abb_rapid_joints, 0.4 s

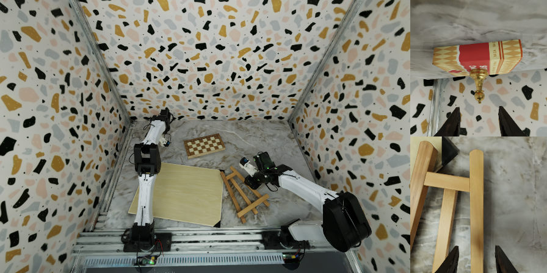R joints 22 78 43 -32 -7 -15, 264 -176 65, 31 25 -92, 62 -78 0, 42. L joints -3 149 138 -66 -46 108, 545 396 77, 18 71 -68, -96 27 2, 42. Camera -117 75 888, 63 -3 -77, -2 -100 2
T_ROB_R: MoveAbsJ [22.0,78.2,42.8,-32.0,-6.6,-14.9], vmax, fine, tool0;
T_ROB_R: g_MoveTo 41.9;
T_ROB_L: MoveAbsJ [-3.0,149.2,137.8,-66.3,-46.3,107.9], vmax, fine, tool0;
T_ROB_L: g_MoveTo 42.1;

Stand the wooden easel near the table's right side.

T_ROB_R: MoveAbsJ [22.5,83.7,37.5,-20.5,-6.6,-14.9], vmax, fine, tool0;
T_ROB_R: g_MoveTo 41.5;
T_ROB_L: MoveAbsJ [-6.5,141.0,134.0,-72.8,-41.3,97.7], vmax, fine, tool0;
T_ROB_L: g_MoveTo 42.2;
